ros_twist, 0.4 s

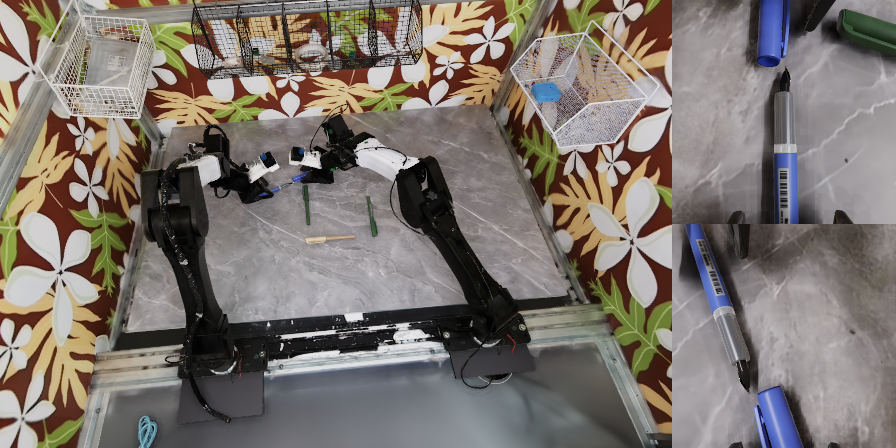R 508 93 18, 14 75 -65, 98 -1 20, 37. L 462 206 22, 24 -58 -78, -93 -36 -2, 37. Camera -169 43 857, 51 -3 -86, -9 -100 -2

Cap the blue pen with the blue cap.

right_twist: {linear: {x: -0.001, y: 0.001, z: 0.000}, angular: {x: 0.00, y: 0.00, z: 0.01}}
right_gripper: {position: 0.036}
left_twist: {linear: {x: -0.001, y: 0.000, z: 0.000}, angular: {x: 0.00, y: 0.00, z: 0.00}}
left_gripper: {position: 0.037}
